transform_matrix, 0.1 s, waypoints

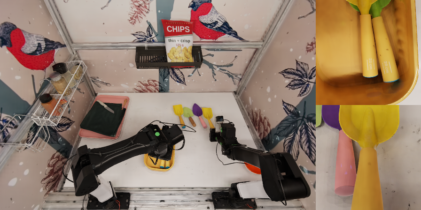R 359 -275 72, 81 3 -58, 4 -100 0, 24. L 170 46 164, 20 -7 -98, -24 -97 2, 32. Camera -130 61 874, 65 0 -76, 0 -100 -1
right matrix: 0.580 0.040 0.814 0.359 0.024 -0.999 0.031 -0.275 0.814 0.001 -0.580 0.072; gripper: 0.024
left matrix: 0.948 -0.244 0.202 0.170 -0.236 -0.970 -0.067 0.046 0.212 0.016 -0.977 0.164; gripper: 0.032

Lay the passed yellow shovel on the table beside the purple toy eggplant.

right matrix: 0.462 0.209 0.862 0.401 0.113 -0.978 0.177 -0.284 0.879 0.015 -0.476 0.072; gripper: 0.001
left matrix: 0.940 -0.261 0.219 0.174 -0.257 -0.965 -0.050 0.047 0.224 -0.009 -0.975 0.158; gripper: 0.033
